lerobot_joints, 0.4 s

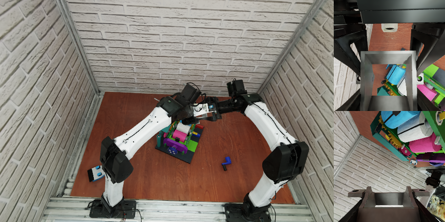R joints 13 103 99 -55 -54 92, 379 -78 279, 11 86 -50, -86 -17 -48, 66. L joints -44 108 112 -51 -2 45, 368 -45 286, 51 -46 -73, -85 -16 -50, 64. Camera -111 93 905, 61 -2 -79, 2 -100 4
{"right_j1.pos": 13.0, "right_j2.pos": 102.6, "right_j3.pos": 98.6, "right_j4.pos": -54.5, "right_j5.pos": -54.3, "right_j6.pos": 92.5, "right_grip.pos": 71, "left_j1.pos": -44.1, "left_j2.pos": 107.7, "left_j3.pos": 112.3, "left_j4.pos": -50.9, "left_j5.pos": -2.0, "left_j6.pos": 45.1, "left_grip.pos": 69}

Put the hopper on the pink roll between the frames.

{"right_j1.pos": 11.7, "right_j2.pos": 102.7, "right_j3.pos": 100.0, "right_j4.pos": -57.6, "right_j5.pos": -55.0, "right_j6.pos": 90.4, "right_grip.pos": 85, "left_j1.pos": -44.1, "left_j2.pos": 107.7, "left_j3.pos": 112.3, "left_j4.pos": -51.2, "left_j5.pos": -2.0, "left_j6.pos": 45.1, "left_grip.pos": 56}
